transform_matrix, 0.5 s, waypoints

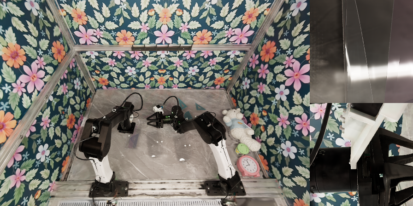R 354 100 128, -10 99 -1, -2 -1 -100, 50. L 319 236 46, 1 1 -100, -15 -99 -1, 45. Camera -117 62 902, 62 0 -78, -1 -100 -1
right matrix: 0.995 -0.017 -0.101 0.354 0.101 -0.012 0.995 0.100 -0.018 -1.000 -0.010 0.128; gripper: 0.050
left matrix: 0.988 -0.153 0.014 0.319 -0.153 -0.988 0.007 0.236 0.013 -0.009 -1.000 0.046; gripper: 0.045

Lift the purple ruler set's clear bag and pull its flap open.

right matrix: 0.995 -0.015 -0.101 0.354 0.101 -0.011 0.995 0.100 -0.016 -1.000 -0.009 0.128
left matrix: 0.987 -0.162 -0.016 0.314 -0.162 -0.987 0.012 0.239 -0.018 -0.009 -1.000 0.024; gripper: 0.044
